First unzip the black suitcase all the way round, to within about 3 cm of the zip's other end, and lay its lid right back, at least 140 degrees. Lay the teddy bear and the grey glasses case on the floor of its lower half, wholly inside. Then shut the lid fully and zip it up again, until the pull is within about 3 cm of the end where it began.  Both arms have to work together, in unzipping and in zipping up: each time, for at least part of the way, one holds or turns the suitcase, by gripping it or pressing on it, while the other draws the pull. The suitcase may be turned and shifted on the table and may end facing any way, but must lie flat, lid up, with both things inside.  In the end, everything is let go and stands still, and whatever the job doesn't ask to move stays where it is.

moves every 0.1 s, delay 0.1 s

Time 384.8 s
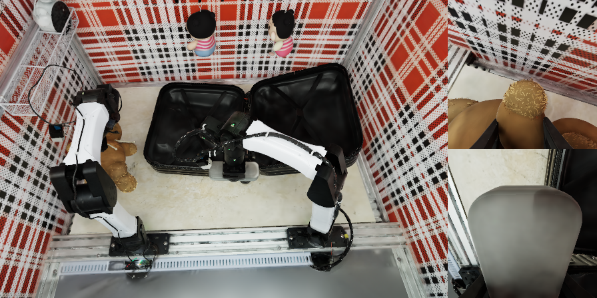C560 R505694339502600499500501600060 L382677353432572487469488594040

R463497527503503504490 L513487507500518498490
R468498530504503505490 L512491507499518497490
R472497533505503507490 L511494508499519497490
R481496523504502505490 L509498508500514497490
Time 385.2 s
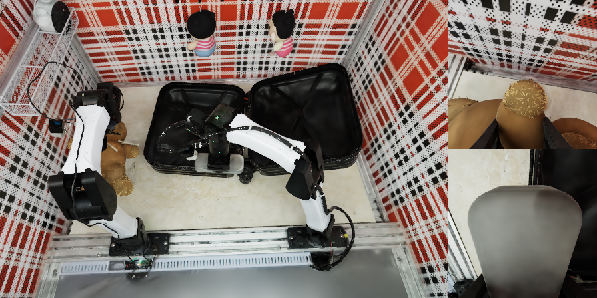C560 R493694346497600502501498600060 L385673353431572494483491598040

R481497527505502506490 L511498510500515496490
R477497531506502507490 L513498511501516496490
R471498539507502509490 L515497512501518495490
R477498531506501507490 L513498510502514496490
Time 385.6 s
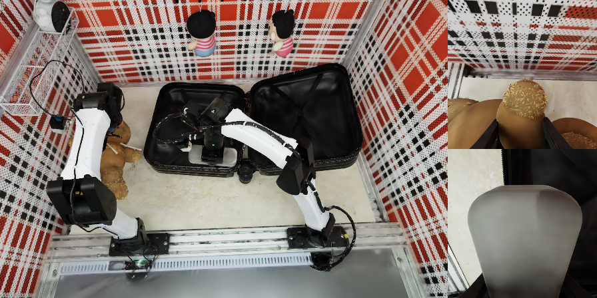C560 R487694354492600505505495600060 L387672354431572500495496600040

R479501532506501507490 L513497511502515496490
R478501533507501507490 L513498511501516496490
R474501541508501509490 L515497512501519496490
R477515536506500506490 L516496512501520496490
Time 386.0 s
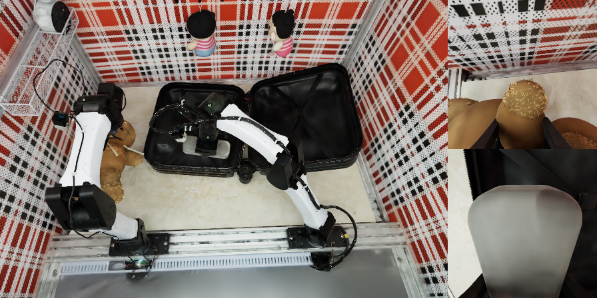C560 R481695363487599510507491599060 L389671354432573506508500600040

R483528529503500503490 L516495512501520497490
R488538521501499499490 L517495513501521497490
R489541515499499498490 L513497513502516497490
R490540511498499497490 L510499512504511497490
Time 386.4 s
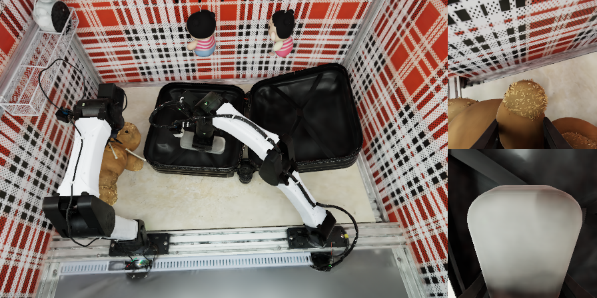C560 R477704371486598511509490599060 L392670355434574514524504597040

R492534508498499497490 L508500512505507497490
R493521506 L508500511505505497490
R493513506500499500490 L507499511506504496490
R493507506 L507499511506503496490
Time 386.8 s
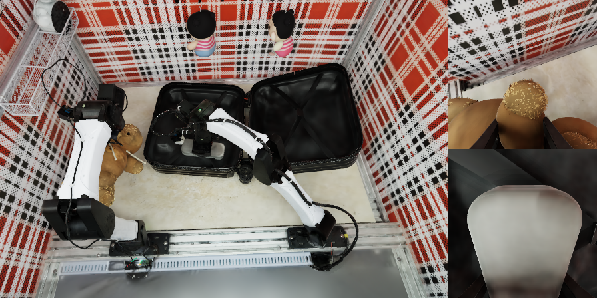C560 R477716372493600506508494600060 L393670355435574515529506595040

R493509505501499501490 L506498510506503497490
R495512504500499499490 L504499507505502498490
R496513503 L502499505503501499490
R496513503499499499490 L501500502
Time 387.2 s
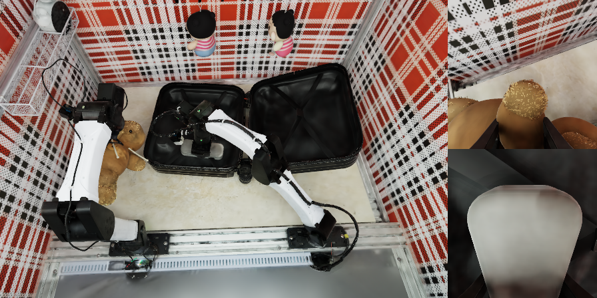C560 R476718373493600506508495600060 L395670357437575520532501595040

R497510502
R497509502500499499490
R497507502
R497506502
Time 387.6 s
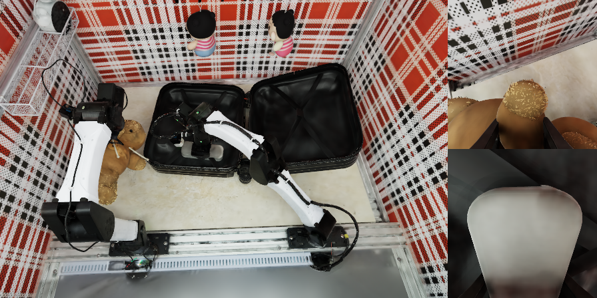C560 R476721372494600505508496600060 L395670357438575521532500595040

R497504503
R497502503
R497502503
R497502503
R497501503
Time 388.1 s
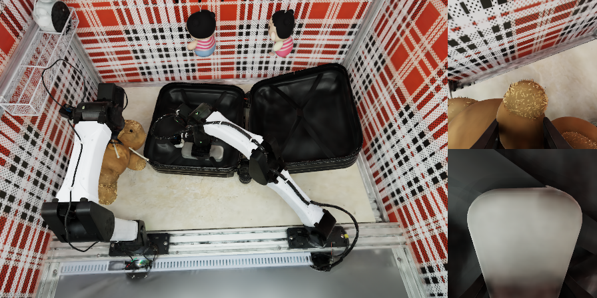C560 R476722372495600504508496600060 L395670357438575521532500595040

R497500503
R498498503
R499498503
R500498502
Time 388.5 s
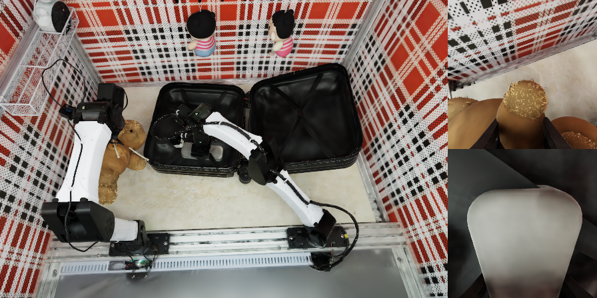C560 R476723373495600504507496600060 L395670357438575521532500595040

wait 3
R500502501
R500505500
R500507500
R502510499
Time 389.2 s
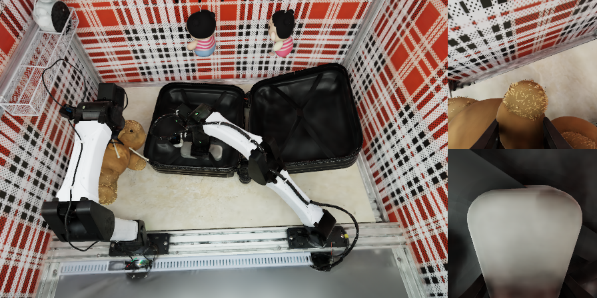C560 R475723373494600505507495600060 L395670357438575521532500595040

R502509498
R500500500
R500500500500500500490
hold
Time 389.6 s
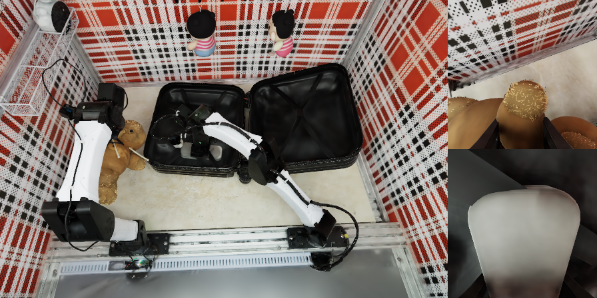C560 R475724374493600506507494600060 L395670357438575521532500595040

R503502497
R503502497499500499514
R503501497499500499513
R503501498499500499510
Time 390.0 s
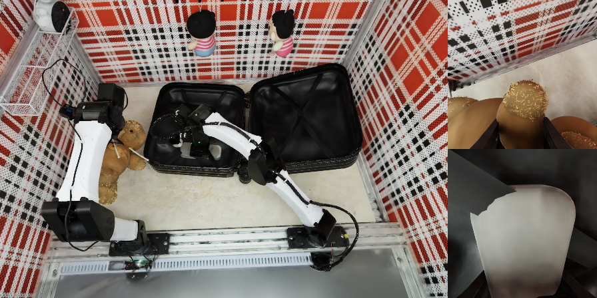C560 R474724374493600506507494600066 L395670357438575521532500595040

R502498498
R501497499
R501497499
R502497499
R501497499
R501497499
